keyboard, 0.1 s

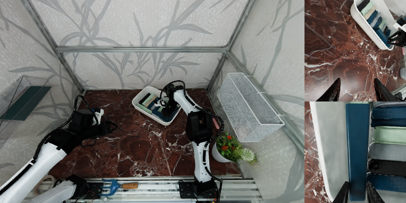R 95 716 466, -23 97 -4, 55 17 82, 26. L -220 602 314, 46 71 54, 83 -55 3, 53. Camera 795, 0 77 64, 100 0 0

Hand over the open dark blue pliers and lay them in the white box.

R> f3 x6 L> x1
